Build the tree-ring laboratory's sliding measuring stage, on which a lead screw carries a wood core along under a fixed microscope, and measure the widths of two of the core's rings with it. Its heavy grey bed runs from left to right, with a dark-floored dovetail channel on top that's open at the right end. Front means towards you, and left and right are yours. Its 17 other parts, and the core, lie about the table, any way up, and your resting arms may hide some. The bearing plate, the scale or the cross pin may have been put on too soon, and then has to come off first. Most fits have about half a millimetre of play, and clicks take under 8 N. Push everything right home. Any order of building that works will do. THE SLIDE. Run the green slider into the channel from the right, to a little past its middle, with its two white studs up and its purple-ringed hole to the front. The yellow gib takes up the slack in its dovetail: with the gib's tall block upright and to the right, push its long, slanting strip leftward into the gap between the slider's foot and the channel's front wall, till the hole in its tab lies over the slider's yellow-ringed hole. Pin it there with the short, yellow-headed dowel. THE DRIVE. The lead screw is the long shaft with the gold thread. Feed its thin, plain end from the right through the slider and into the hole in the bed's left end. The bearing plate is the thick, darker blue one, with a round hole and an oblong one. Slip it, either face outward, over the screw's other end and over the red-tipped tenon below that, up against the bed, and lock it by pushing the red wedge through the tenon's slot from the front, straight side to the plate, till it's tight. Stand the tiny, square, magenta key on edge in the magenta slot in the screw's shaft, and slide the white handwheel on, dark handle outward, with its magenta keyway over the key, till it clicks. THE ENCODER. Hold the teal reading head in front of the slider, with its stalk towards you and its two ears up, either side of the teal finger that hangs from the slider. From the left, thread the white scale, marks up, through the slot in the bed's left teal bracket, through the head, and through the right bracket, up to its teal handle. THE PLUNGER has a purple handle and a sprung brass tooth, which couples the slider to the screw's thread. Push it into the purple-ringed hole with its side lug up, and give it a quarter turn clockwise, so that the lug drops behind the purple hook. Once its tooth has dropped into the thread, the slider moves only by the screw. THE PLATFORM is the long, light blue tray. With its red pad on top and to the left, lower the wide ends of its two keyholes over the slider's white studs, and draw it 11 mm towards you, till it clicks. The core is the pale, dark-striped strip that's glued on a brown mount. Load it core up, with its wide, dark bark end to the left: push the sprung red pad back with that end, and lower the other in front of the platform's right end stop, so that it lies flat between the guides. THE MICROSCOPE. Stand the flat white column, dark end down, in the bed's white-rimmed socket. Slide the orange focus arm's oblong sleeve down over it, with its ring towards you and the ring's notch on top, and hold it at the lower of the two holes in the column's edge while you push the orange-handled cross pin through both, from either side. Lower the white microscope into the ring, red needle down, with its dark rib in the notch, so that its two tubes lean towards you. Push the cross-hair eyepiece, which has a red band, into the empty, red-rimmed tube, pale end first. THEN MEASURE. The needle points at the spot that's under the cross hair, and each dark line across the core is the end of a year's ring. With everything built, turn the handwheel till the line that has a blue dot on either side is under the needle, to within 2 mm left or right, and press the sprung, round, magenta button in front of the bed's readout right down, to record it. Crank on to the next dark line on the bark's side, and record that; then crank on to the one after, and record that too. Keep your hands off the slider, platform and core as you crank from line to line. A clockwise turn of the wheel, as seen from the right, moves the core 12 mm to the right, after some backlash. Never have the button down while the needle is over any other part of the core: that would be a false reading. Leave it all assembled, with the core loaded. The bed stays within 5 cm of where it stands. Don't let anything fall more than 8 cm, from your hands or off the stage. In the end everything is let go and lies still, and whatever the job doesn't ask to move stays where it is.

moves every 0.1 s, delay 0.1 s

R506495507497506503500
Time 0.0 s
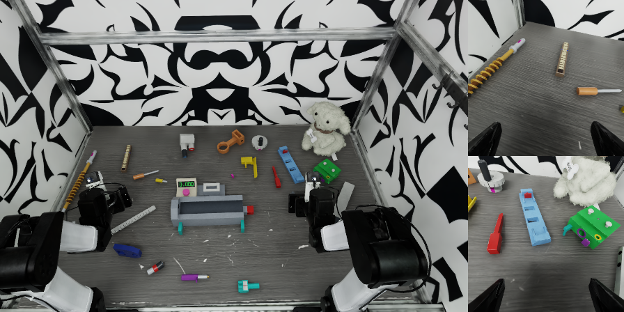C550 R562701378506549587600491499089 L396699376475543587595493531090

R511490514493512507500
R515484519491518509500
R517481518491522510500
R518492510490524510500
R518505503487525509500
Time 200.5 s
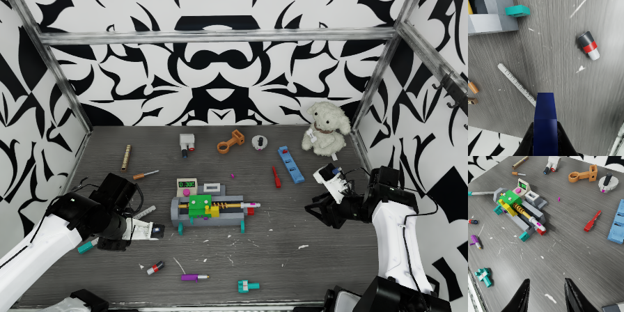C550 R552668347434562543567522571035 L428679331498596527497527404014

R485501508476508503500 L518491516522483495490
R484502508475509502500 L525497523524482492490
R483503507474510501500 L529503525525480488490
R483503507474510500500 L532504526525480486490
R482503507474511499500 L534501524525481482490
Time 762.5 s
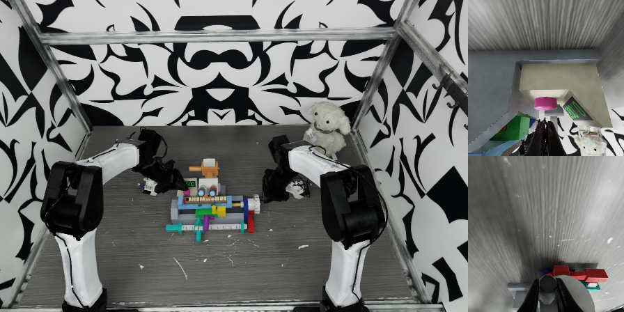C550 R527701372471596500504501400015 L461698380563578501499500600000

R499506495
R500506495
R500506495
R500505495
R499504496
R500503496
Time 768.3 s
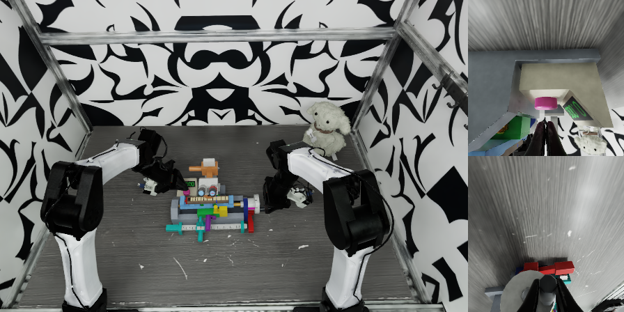C550 R527699361475596488503489401015 L461698380563578501499500600000

R498484535511500504500
R498486536511500504500
R498488537512500504500
R498490536512501505500
R498492535513501505500
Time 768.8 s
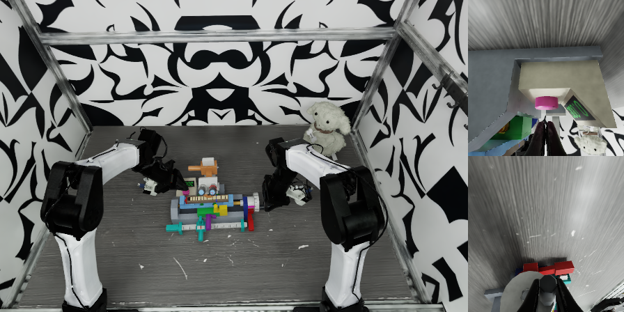C550 R527699363476596486504487401015 L461698380563578501499500600000

R498494535513501504500
R498497535513501504500
R498496535514501504500
R498496535514501504500
R498496533515501504500
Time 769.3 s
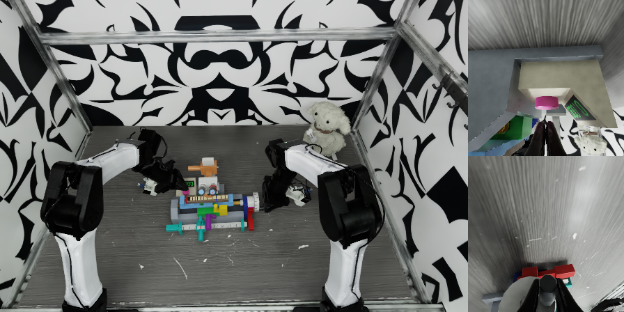C550 R527701363476596485505486401015 L461698380563578501499500600000

R498495531514501504500
R499493530513502505500
R499490529512502504500
R499488528512502504500
R499487527512502505500
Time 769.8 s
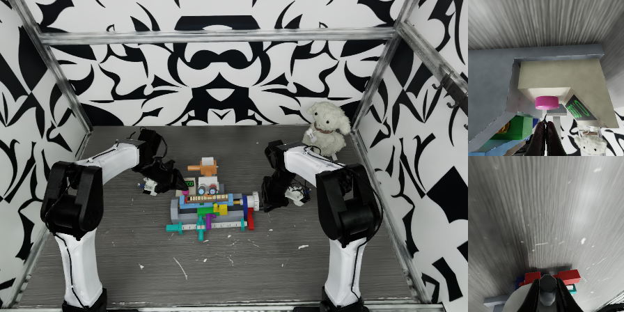C550 R527704365476596487505488401015 L461698380563578501499500600000

R499486526512502505500
R499485526511502505500
R499484524511502504500
R499484524510502504500
R499484522510502504500
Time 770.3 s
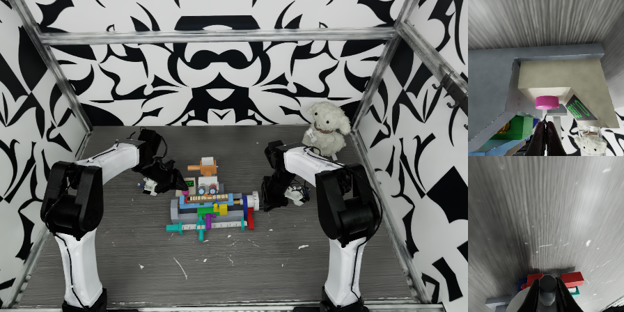C550 R527704366476596489506490401015 L461698380563578501499500600000

R499484520508502504500
R499485517507502504500
R499485514506502503500
R499486512505503502500
R499488509504503502500
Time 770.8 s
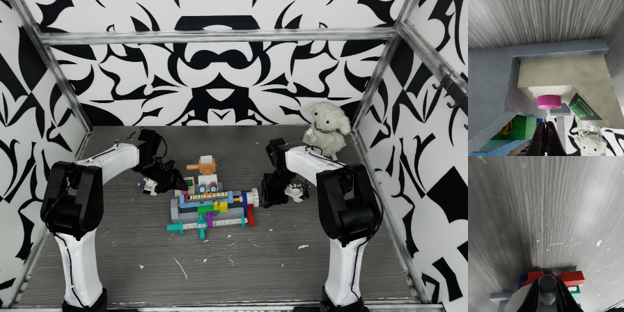C550 R527704369474596493507494400016 L461698380563578501499500600000

R499490506503503501500
R499492503502502501500
R499492503502502501500
R499492503502502501500
R500493503502503501500
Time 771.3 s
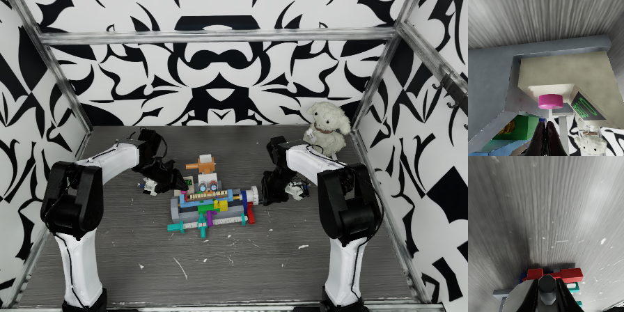C550 R526703370473596494507496400016 L461698380563578501499500600000

R500493502502503501500
R499493502502503501500
R499493502502503500500
R500493502502503500500
R500494502501503500500
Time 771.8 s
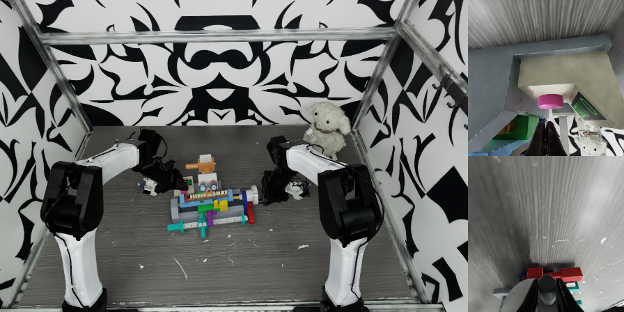C550 R526702370472596495507496400016 L461698380563578501499500600000

R500494502
R500495502
R500495502501503500500
R500496501
R500496501
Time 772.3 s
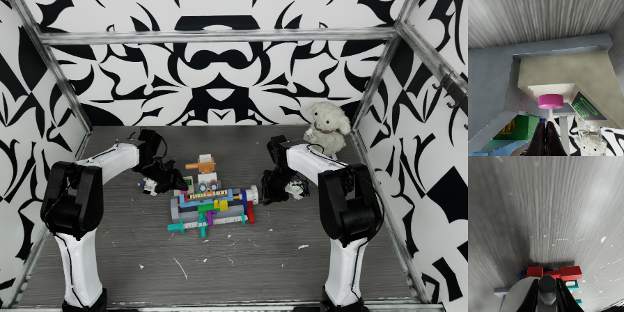C550 R526702371472596495507497400016 L461698380563578501499500600000

R500496501
R500496502501503500500
R500496502
R500497502
R500497501
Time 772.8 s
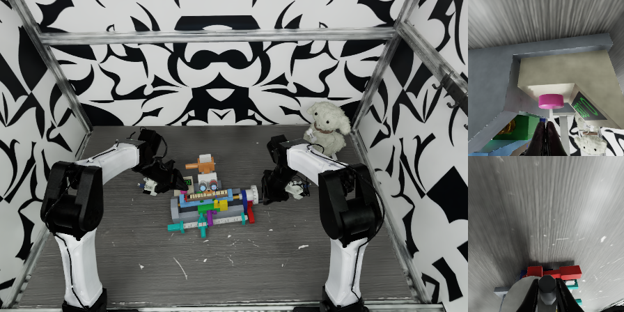C550 R526701371472596495507497400016 L461698380563578501499500600000

R500497501
R500497501
R500497501
R500498501
R500498501
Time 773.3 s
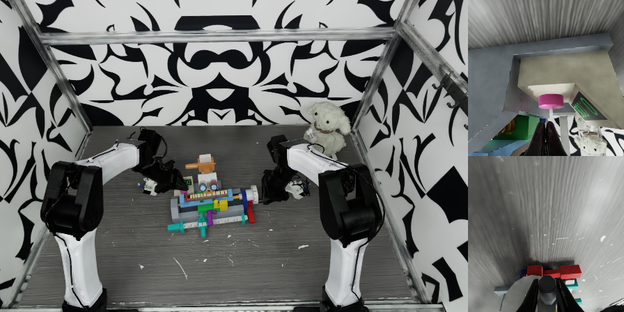C550 R526701371472596495507497400016 L461698380563578501499500600000

R500498501
R500499501
hold
hold
hold
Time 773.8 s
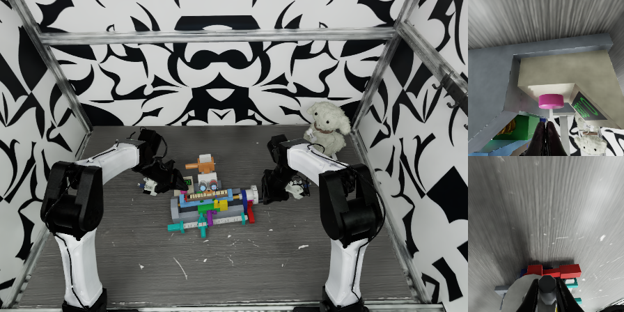C550 R526701371472596495507497400016 L461698380563578501499500600000

hold
hold
hold
R500500501501497500500 L496500502500497499500
R501500500501492499500 L493499504500493499500
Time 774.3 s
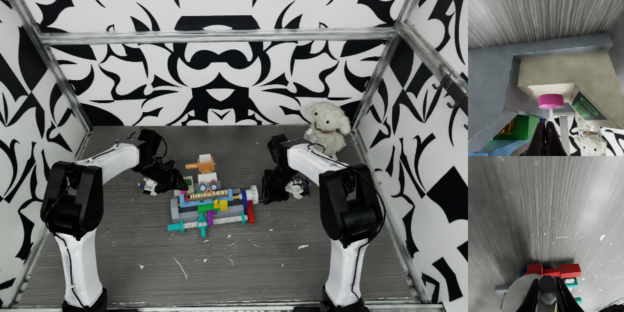C550 R526701371472596495507497400017 L461698380563578501499500600000

R501499499502491499500 L491499505500490499500
R501501496501491498500 L489497505500488499500
R502504492499493498500 L490494506501490499500
R502505490498494497500 L492493506502493500500
R503509487495494496500 L495495505502495500500
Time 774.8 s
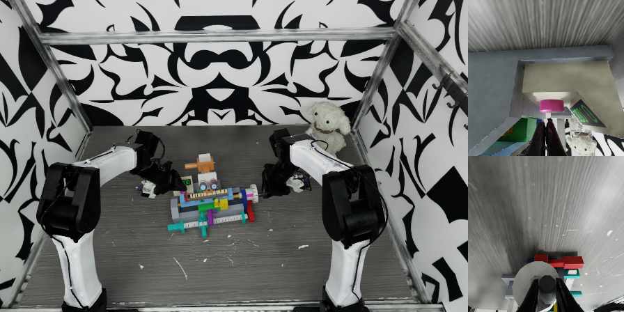C550 R526695376468595502511506401016 L460698380563577505491501600000

R505516474489494494500 L496497502501497500500
R506514470487495494500 L496497501
R506513471487495494500 L496497501
R505511472487495494500 L496497501
R505509473487495494500 L497498501
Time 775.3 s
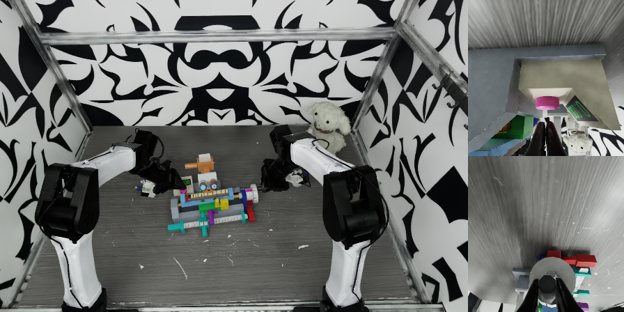C550 R525694378467594506511510401016 L459698381563577507488500599000

R505508474487495494500
R505507476488495494500
R505507476489495494500
R505507475489495495500
R505507475490495495500
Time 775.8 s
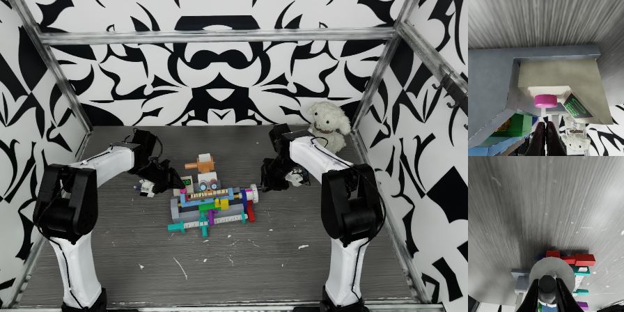C550 R525694378468595504511508401016 L459697381563577508487500599000

R505507476490495495500
R505507475490495495500
R505507476490495495500
R505507476490496495500
R505507476490497495500
R505507477490498495500
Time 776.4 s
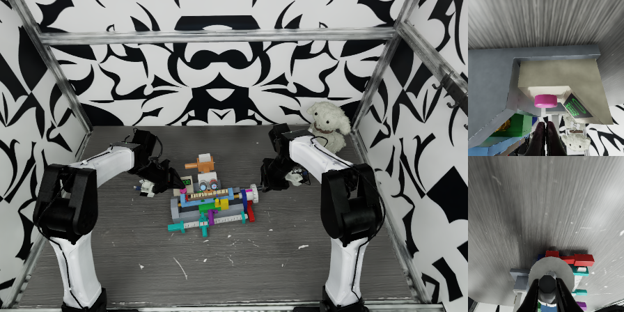C550 R525694378469595503513508401016 L459697381563577508487500599000

R506507478490498496500
R506507480491499496500
R506507482492500496500
R506507483492500497500
R505506485493500497500
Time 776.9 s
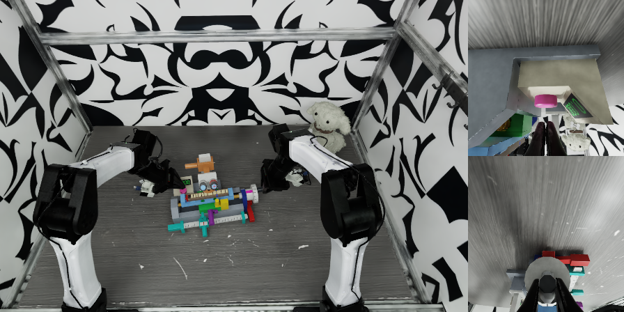C550 R525694377470595501515506401016 L459697381563577508487500599000

R505506487494500497500
R505506488494500498500
R504505489495500498500
R503505490495500498500
R503505491496500499500
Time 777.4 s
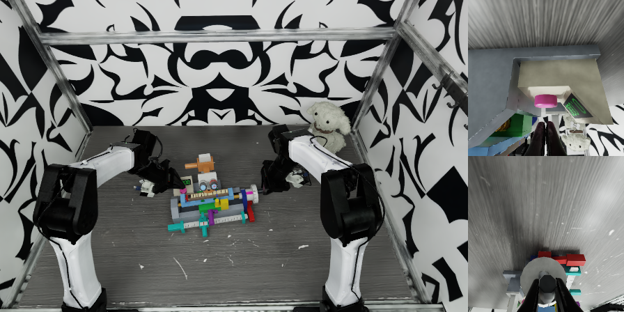C550 R526694376470595499515504401015 L459697381563577508487500599000

R503504492496500499500
R503504493497500499500
R502504493497500499500
R502504493497500499500
R502503494
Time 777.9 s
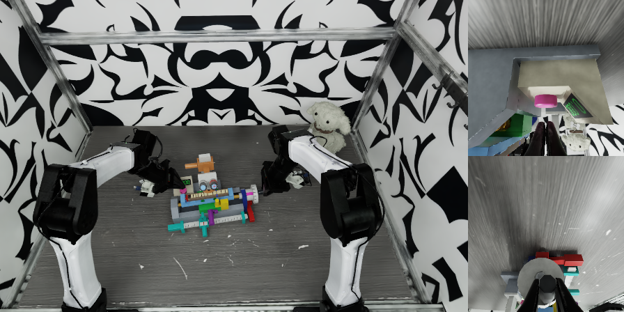C550 R526695375471596498515502401015 L459697381563577508487500599000

R501502496
R501502496
R501502497
R501502497
R501501498
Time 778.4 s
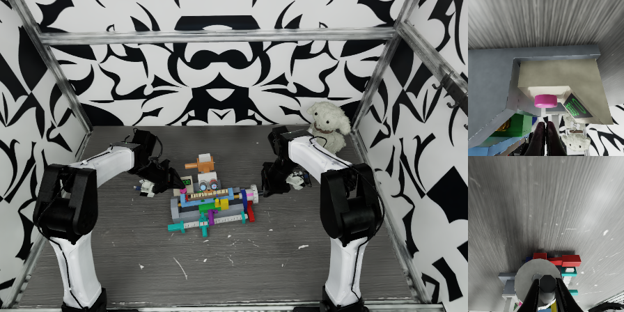C550 R526695374471596497515501401015 L459697381563577508487500599000

R501501498
R501501498
R501501498
R501501498
hold
hold
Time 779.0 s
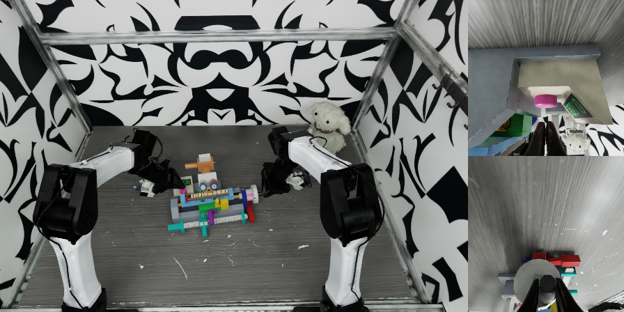C550 R526695374471596496515501401015 L459697381563577508487500599000

hold
R499500500
R498500502499499499500
R498499503
R497498506499498498500
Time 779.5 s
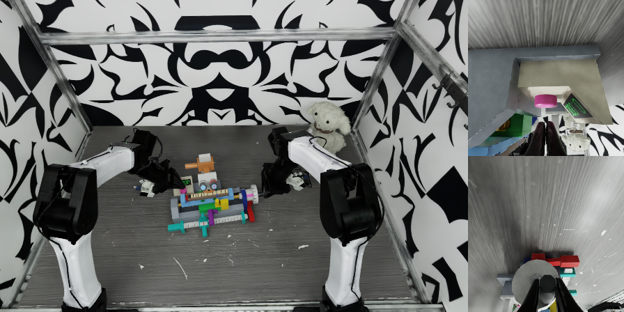C550 R526695373471596495515499401015 L459697381563577508487500599000

R497496509
R497496511
R497496513503499500500
R497495515504499500500
R498495516505499500500
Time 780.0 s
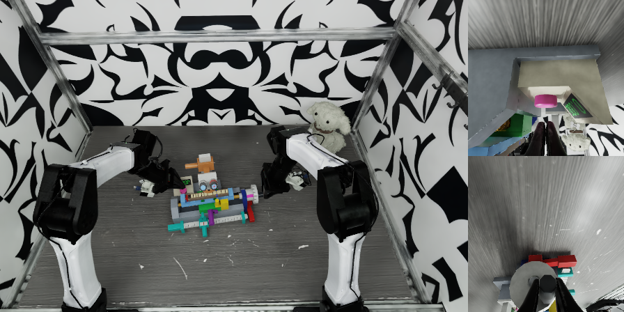C550 R526696373473596490515494401015 L459697381563577508487500599000

R498495518506499500500
R497496520506499501500
R497496521507499501500
R496496521507499501500
R496496521508499501500
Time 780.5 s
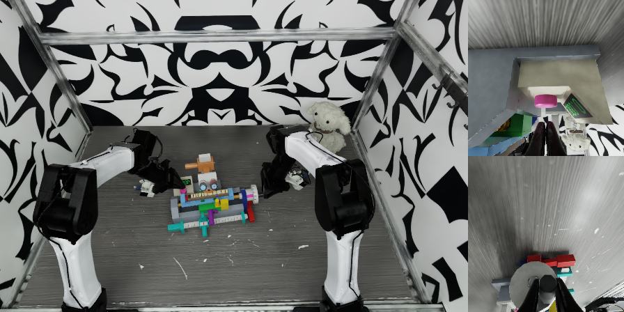C550 R526696373474596487515491402016 L459697381563577508487500599000

R496496521509499501500
R496496521509499501500
R496496521509499501500
R496496521509499501500
R496497520509499501500
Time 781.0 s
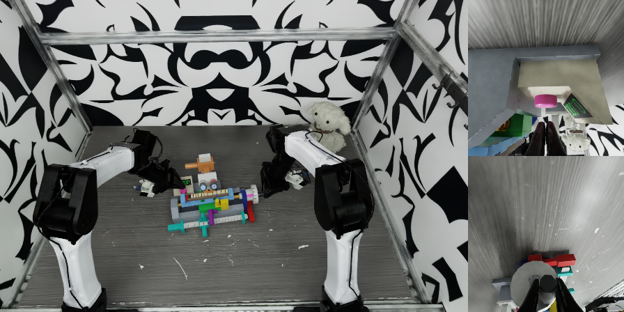C550 R526695374474596488515491402016 L459697381563577508487500599000

R497499517507499501500
R497499515507499501500
R498500514506500501500
R498501510505500501500
R498501507503500501500
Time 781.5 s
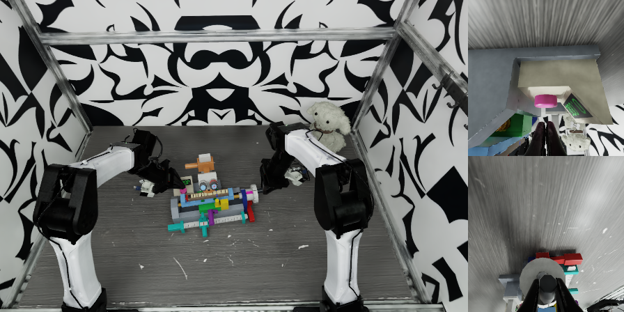C550 R526694376473596492516496401016 L459697381563577508487500599000

R499501505
R499501502
hold
hold
hold
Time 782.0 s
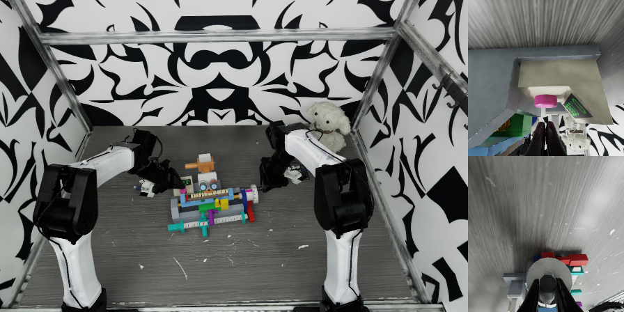C550 R525694378473596494517499401016 L459697381563577508487500599000

hold
hold
hold
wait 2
R500502501
R499502503
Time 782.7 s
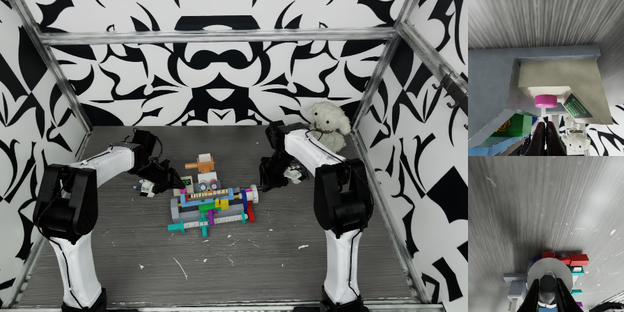C550 R525694378473596494517499401016 L459697381563577508487500599000

R499503505
R499504505
R499504504
R498505503
R499505502
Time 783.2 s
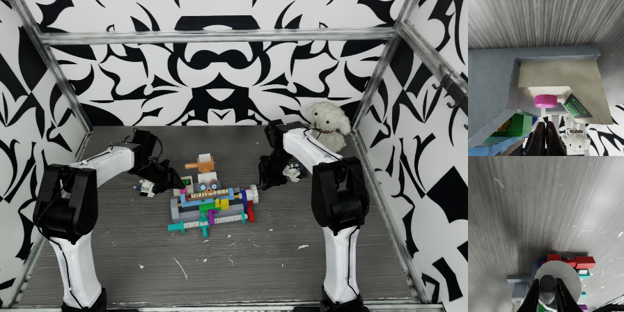C550 R525695381473596495517499401016 L459697381563577508487500599000

R499506502
R499507502
R499508502
R499508501
R499508501
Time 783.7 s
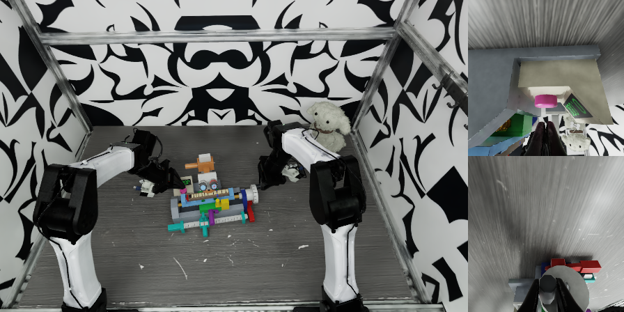C550 R524698382473596494517499401016 L459697381563577508487500599000

R499508499
R499509499
R499509498
R499511497
R499510497
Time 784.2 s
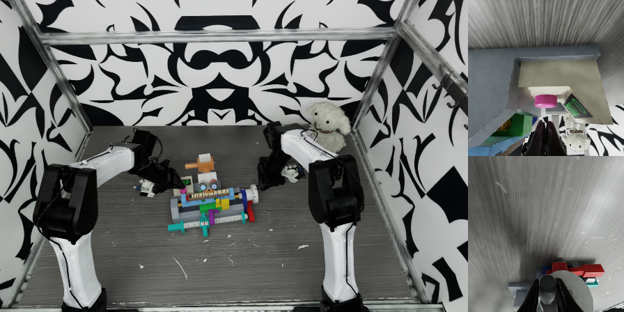C550 R524700383473596494517498401016 L459697381563577508487500599000

R499508497
R499506497
R499505497
R499504498
R499502498
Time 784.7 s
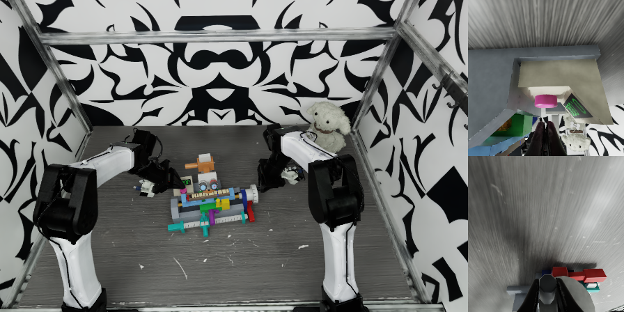C550 R524702383473596494517499401016 L459697381563577508487500599000

R499500498
hold
hold
hold
hold
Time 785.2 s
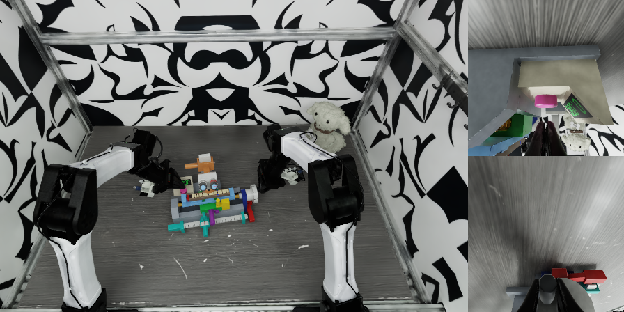C550 R524702382473596494517498401016 L459697381563577508487500599000

R499502498
R499504497
R499505496
R500504497
R500503497
R499502498
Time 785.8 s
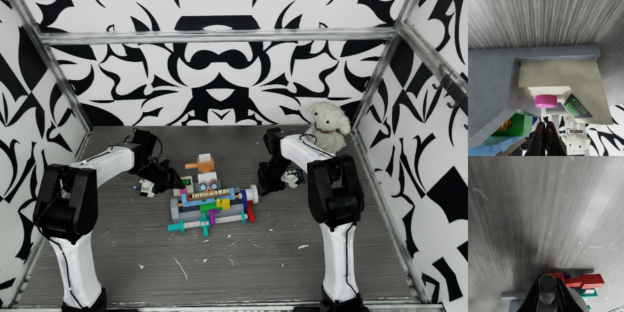C550 R525705381474596492517497401016 L459697381563577508487500599000

R499501499503500500500
R499500500504500500500
R499500499504500500500
R500501497503500500500
R500501495
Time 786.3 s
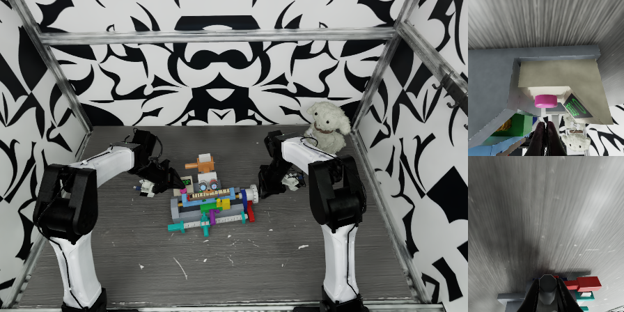C550 R525706379472596492517496401016 L459697381563577508487500599000

R501501493
R501501491
R501501489
R501500488
R502499487
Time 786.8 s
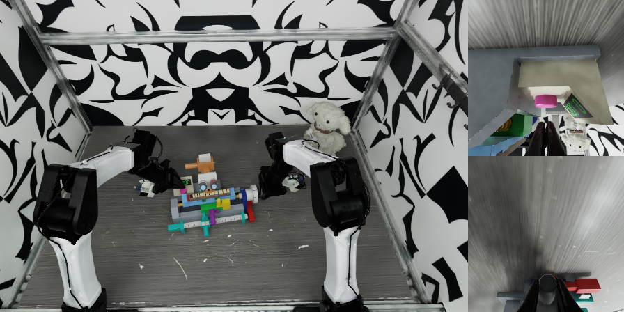C550 R525706378471596495517500401016 L459697381563577508487500599000

R502499488
R501499489
R501499490498500498500
R501499490498500498500
R501499490498500498500
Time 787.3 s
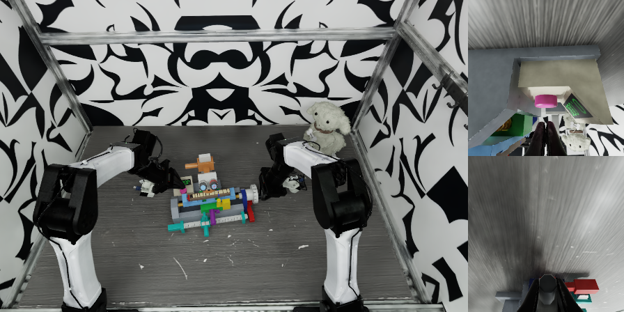C550 R525706377471596496517501401016 L459697381563577508487500599000

R501499490497500498500
R501499491497500498500
R501499492498500498500
R501499493
R501499494
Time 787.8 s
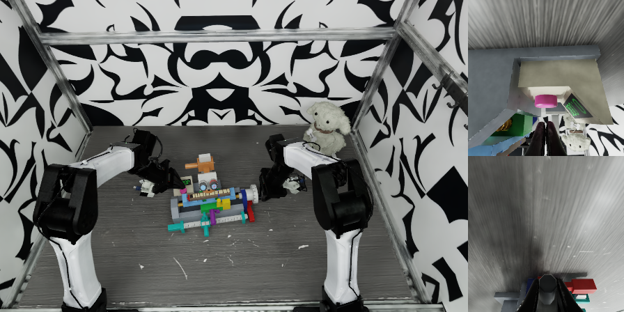C550 R525706376472596496516500401016 L459697381563577508487500599000

R500500497
R500500498
R500500498
R500500498
hold
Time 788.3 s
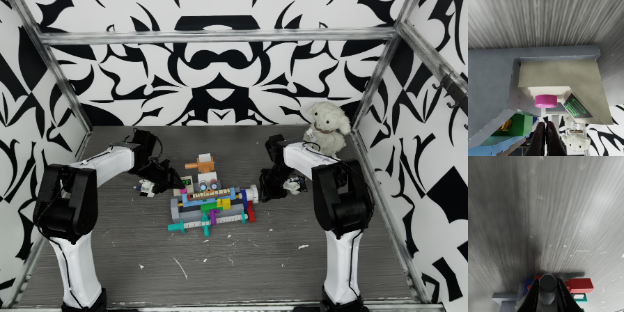C550 R526706376472596495516500401016 L459697381563577508487500599000

hold
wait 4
L500505500
L499509500
L499512500
L499513501
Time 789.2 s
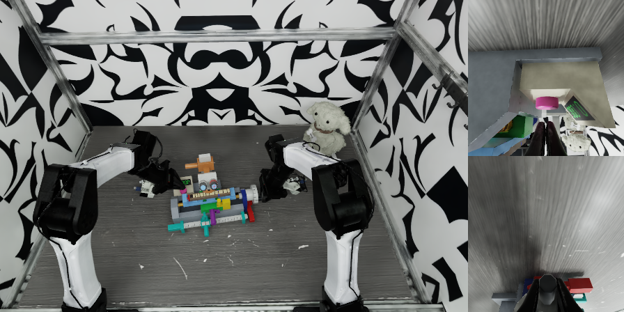C550 R526706375473596495516499401016 L459698381563577508487500599000

L499514502
L499514502500499500500
L498514501499499501500
L497513501498499502500
L497512501
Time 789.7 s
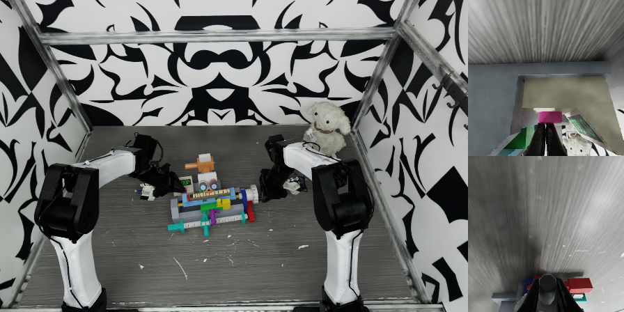C550 R526706375473596495516499401016 L459701380563578508487500599000

L496514500498499502500
L495516499497499503500
L495516499497499503500
L495516499497499503500
L495514499498499503500
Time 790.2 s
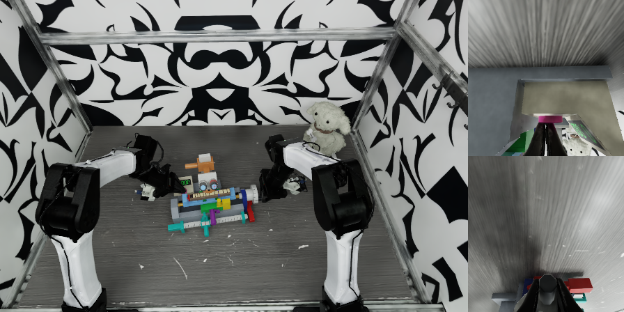C550 R526706375473596495516499401016 L459702380563578507487501599000

L495513499498499503500
L495513499498499503500
L495513499498499503500
L495513499498499503500
L496512498498499503500
L496512498498499503500
L496512498498499503500
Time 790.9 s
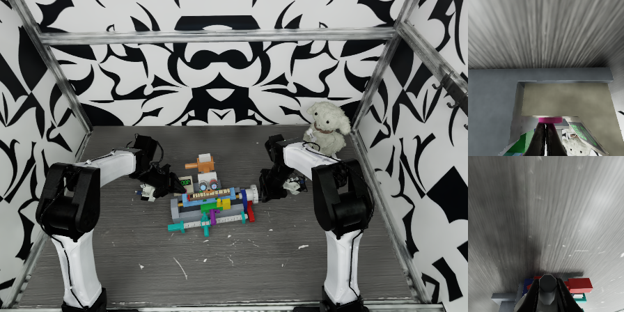C550 R526706375473596495516499401016 L458702380563577507487502599000

L496512498498499503500
L496511498498499503500
L496511499498499503500
L496511499498499503500
L496512498498499504500
L496512498498499504500
L496512498498499504500
L497504500499499503500
L498496501500499502500
L499487502501499502500
L499479503502500501500
L495468503
L493457503
L489448502
L488439501504500499500
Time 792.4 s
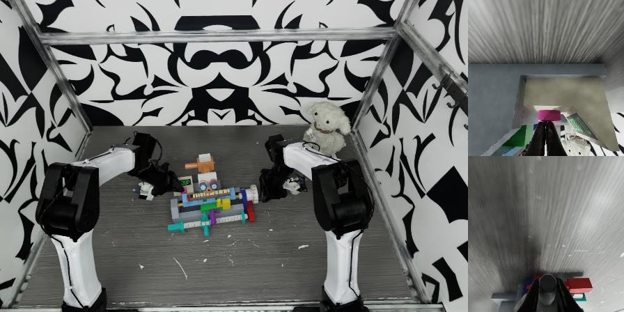C550 R526706375473596495516499401016 L457700380561579505486504599000

L493444500505501498500
L499452500506501497500
L502464499506501497500
L503470500505501497500
L504470501506501497500
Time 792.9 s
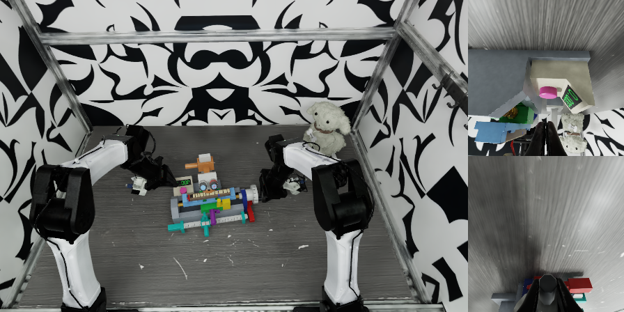C550 R526706375473596495516499401016 L453693380560580505485505599000

L504470502506501497500
L504471503507501497500
L504477504506501497500
L504488502503501497500
L503498500
